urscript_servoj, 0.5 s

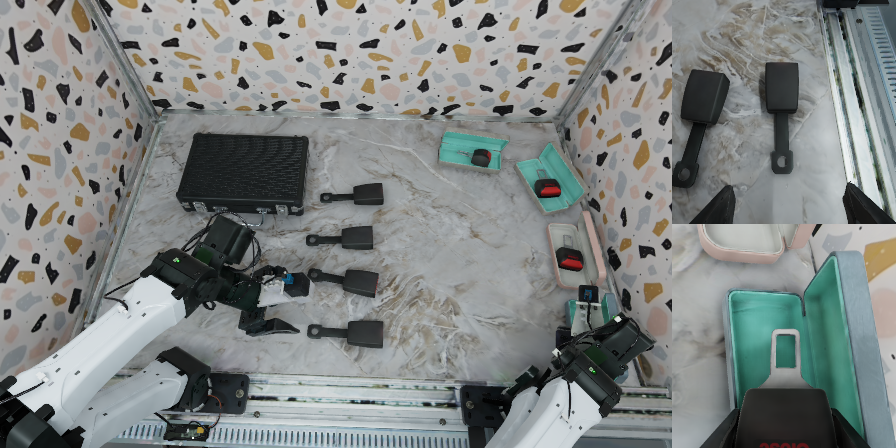R joints -48 21 9 -34 2 -43, 124 -454 50, 44 -55 -71, -24 -84 49, 51. L joints -26 57 37 -49 43 55, 126 115 131, -5 -72 -69, -100 2 5, 65. Camera -94 32 823, 51 2 -86, 5 -100 0
servoj([-0.8460, 0.3651, 0.1645, -0.5977, 0.0283, -0.7421]) # right
rq_move(113) # right
servoj([-0.4612, 0.9863, 0.6521, -0.8568, 0.7492, 0.9682]) # left
rq_move(73) # left

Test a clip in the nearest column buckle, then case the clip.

servoj([-0.8413, 0.3585, 0.1645, -0.6033, 0.0376, -0.7328]) # right
rq_move(71) # right
rq_move(66) # left
